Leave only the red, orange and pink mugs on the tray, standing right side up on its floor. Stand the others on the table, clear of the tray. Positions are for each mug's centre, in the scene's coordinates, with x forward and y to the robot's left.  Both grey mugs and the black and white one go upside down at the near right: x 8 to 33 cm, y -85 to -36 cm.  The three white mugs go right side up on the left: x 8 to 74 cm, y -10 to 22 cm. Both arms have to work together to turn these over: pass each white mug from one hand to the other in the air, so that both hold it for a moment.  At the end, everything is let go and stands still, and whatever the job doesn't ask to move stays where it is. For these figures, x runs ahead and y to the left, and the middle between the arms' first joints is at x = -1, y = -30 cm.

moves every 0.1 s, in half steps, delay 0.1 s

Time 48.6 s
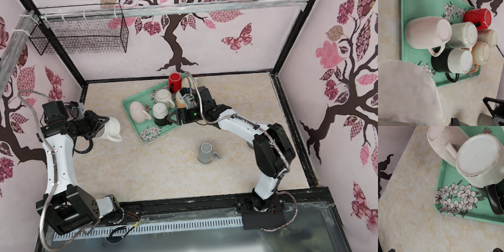C559 R479695377420556521557560556074 L411680364537569563561431540009

R482492549548504479508 L466594431446514514491
R481486544544502484505 L475584435450512510491
R480488543545502482509 L468588432450512511491
R478490547548504479508 L466592427446512514491
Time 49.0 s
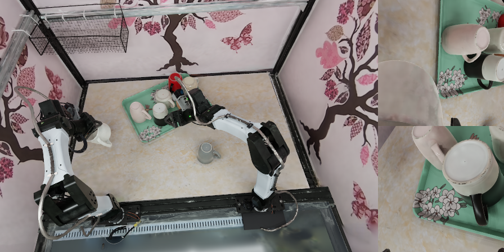C559 R477701381428563529563542565088 L401687362523581553571448548009

R481482546542504483505 L477584430449512509491
R478484547545504482500 L474590428446510510491
R478484552547504481500 L471594425443510513491
R480478548543504486500 L482586425447510508492
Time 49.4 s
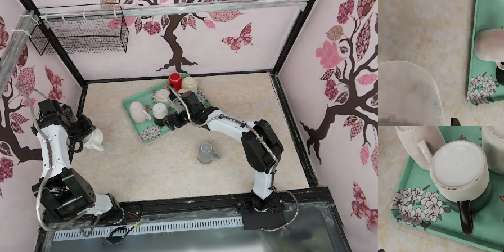C559 R475706383437568537567524570090 L392694360510589543577465554009

R475480548546504484500 L477596425447508508492
R473478554548504483500 L477600425449508509492
R474468552546504489500 L487596427452510501492
R477458545536504498500 L500606428454510496492
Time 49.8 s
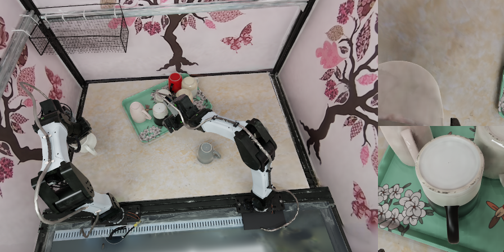C559 R473712386445571544567506574090 L385699359498593536579479557009

R484448539528504505500 L511610427457510488492
R485442537524504510500 L519610428461510486492
R482442533521504511500 L523600429462510482492
R482444532521504513500 L525590430464510483492
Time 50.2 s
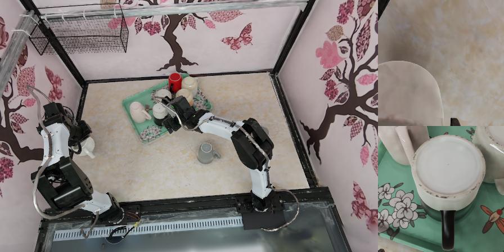C559 R473711387446570547567502574090 L383706359496594534580483558009

R482450527517504511500 L529584432467510482492
R489466517511502509500 L531584431465510481492
R494478508506502507500 L533584427464510478492
R497488503 L533584427464510478492
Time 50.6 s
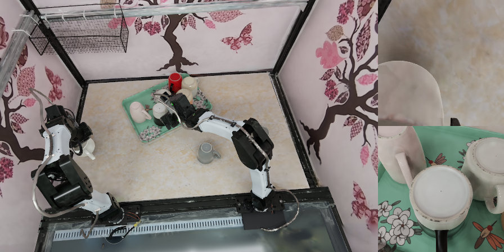C559 R471705391444564553569500573090 L381709359495594534580483558009

R500494500 L535578426464510478492
R501496498 L538578425464510478492
R502498496 L538580425464510478492
R502498496 L538578425464510478492
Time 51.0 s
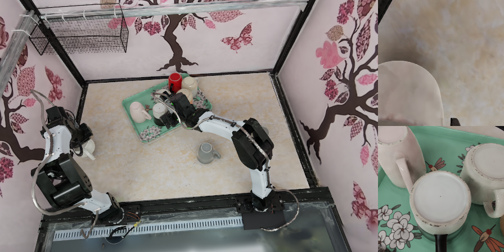C559 R471705391444563553569500573090 L381711359494594535580483558009

R502498496 L538574425464510478492
R502498496 L538568425464510478492
R502498496 L541566424464510478492
L541566422462508477492
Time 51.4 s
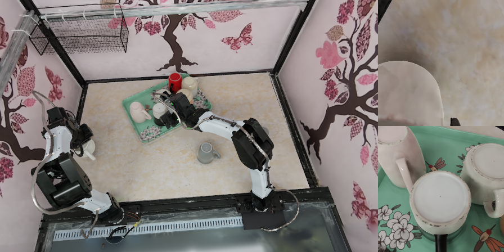C559 R471705391444563553569500573090 L381712360494594535580484558009

L541566422462508477492
L539558428466508477492
L537538437471506481492
L531518452478504484492
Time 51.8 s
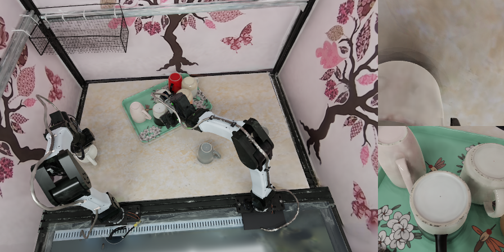C559 R471705391444563553569500573090 L382719354499597526581485557009

L527508466483502489492
L522506473487500490492
L517504479490500492492
R503504499 L513502486494500493492
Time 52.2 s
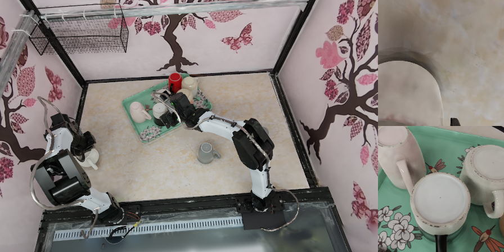C559 R471704391443563554569500573090 L385720351503598520581486557009

R503506499 L508502492
R501506498 L503500497
R501506498
R503506499
